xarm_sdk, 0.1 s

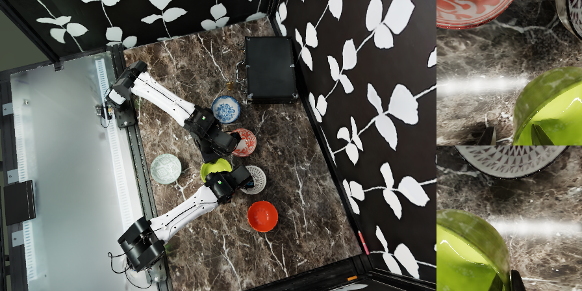R 291 -148 112, 1 23 -97, -11 -97 -23, 5. L 295 -42 112, 2 -24 -97, 11 -96 24, 33. Camera 251 -294 1132, 8 27 -96, 96 -27 0
right.set_servo_cartesian([291.2, -148.2, 111.8, -166.6, 0.9, -6.0])
right.set_gripper_position(45)
left.set_servo_cartesian([295.4, -41.7, 112.0, 166.2, 0.1, 6.4])
left.set_gripper_position(311)

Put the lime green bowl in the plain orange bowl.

right.set_servo_cartesian([291.6, -147.1, 114.0, -166.0, 0.9, -5.7])
right.set_gripper_position(0)
left.set_gripper_position(313)
